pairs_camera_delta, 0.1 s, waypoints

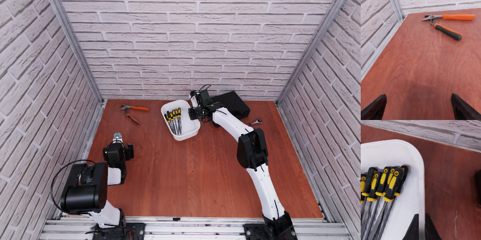R 66 -37 1056, -35 3 94, 91 -22 34, 5. L -312 137 953, -30 -35 89, 95 -6 30, 85. Camera 886, 1 -63 -78

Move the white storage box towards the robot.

R: position x=+0 y=-7 z=-10 rotation rx=+1.4 ry=-0.6 rz=+0.8 grip=-5 | L: position x=+0 y=+0 z=+0
